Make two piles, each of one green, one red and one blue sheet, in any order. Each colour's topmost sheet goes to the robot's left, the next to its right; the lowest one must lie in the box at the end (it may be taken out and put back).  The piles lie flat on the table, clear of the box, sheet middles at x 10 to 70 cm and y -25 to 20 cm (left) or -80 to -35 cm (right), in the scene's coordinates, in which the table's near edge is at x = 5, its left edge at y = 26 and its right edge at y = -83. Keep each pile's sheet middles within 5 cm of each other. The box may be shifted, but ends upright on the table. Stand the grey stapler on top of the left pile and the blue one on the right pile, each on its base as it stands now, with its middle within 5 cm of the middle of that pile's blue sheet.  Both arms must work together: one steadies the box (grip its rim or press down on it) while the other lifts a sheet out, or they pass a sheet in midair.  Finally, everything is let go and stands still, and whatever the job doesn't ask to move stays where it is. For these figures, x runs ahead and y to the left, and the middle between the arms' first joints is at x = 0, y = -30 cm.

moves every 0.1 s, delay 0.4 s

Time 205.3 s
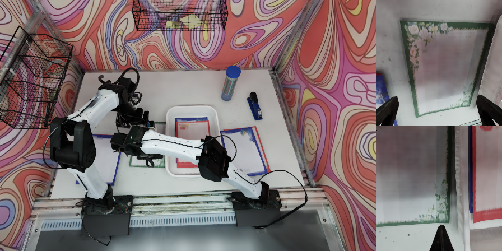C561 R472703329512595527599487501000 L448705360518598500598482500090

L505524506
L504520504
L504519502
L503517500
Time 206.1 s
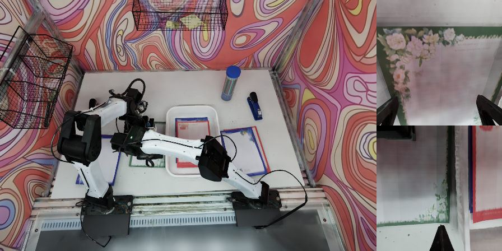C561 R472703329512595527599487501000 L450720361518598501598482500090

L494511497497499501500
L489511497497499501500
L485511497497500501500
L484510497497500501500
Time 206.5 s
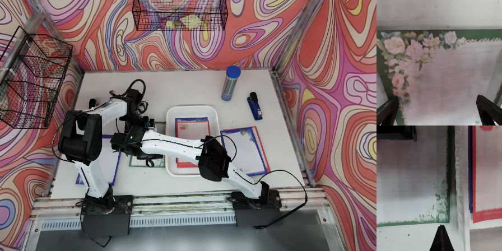C561 R472703329512595527599487501000 L450720361518598501598482500090

L486509497
L492509496
L497509496
L499509495
L500508495
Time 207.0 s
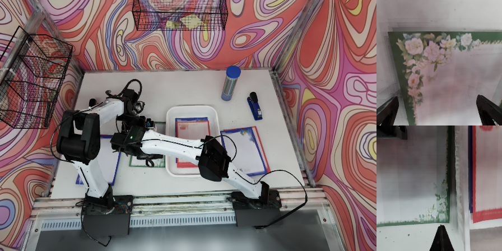C561 R472703329512595527599487501000 L446721362518598501598482501090

L500508495
L500508496
L500507497
L500506498
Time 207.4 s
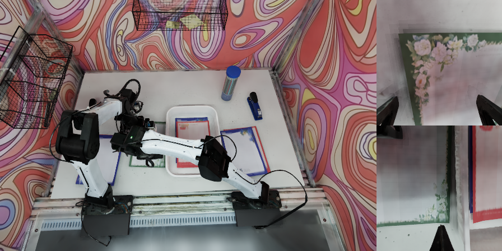C561 R472703329512595527599487501000 L445721362518598501598482501090

L501504498
L501503499
L501503499
L500503498
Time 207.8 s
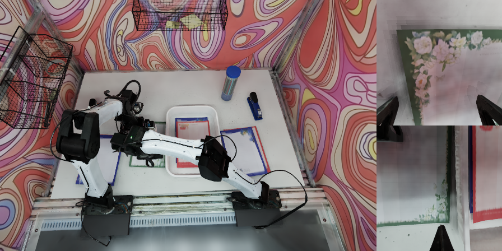C561 R472703329512595527599487501000 L445722361518598500598482501090

L500503498
L501503498
L501503498
L501503498
L500503498
L500503498
L500493498
L500483498
L507475499
L514468500
L525471504
L532476504503499500500
L525487504504498500500
L515495506504496500500
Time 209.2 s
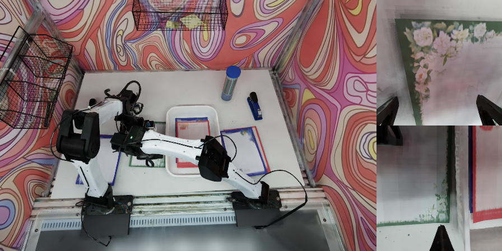C561 R472703329512595527599487501000 L445721359517598496599483500090

L506502509504495499500
L501507509503495500500
L500510506502496500500
L499510506502497500500
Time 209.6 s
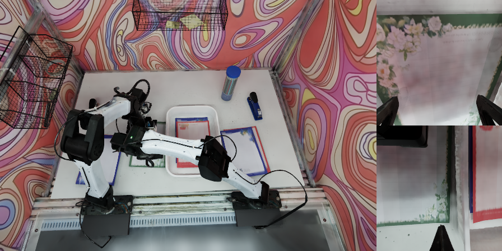C561 R472703329512595527599487501000 L455719358517598496598483497090

L500506506502498500500
L499504506502498500500
L499504504
L499504504
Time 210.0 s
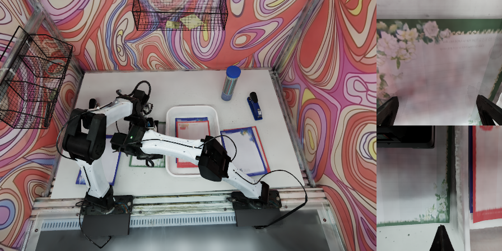C561 R472703329512595527599487501000 L455722359517598497598483499090

L495504504
L491504504
L486504504
L481504503
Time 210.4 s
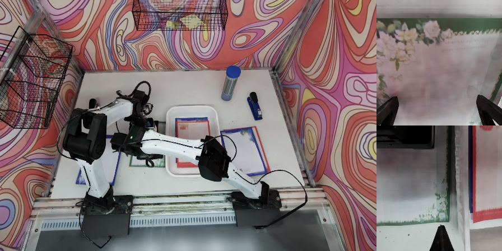C561 R472703329512595527599487501000 L455722359518598497598482498090

L480504501
L481505499
L487505497
L491505496
L493505495
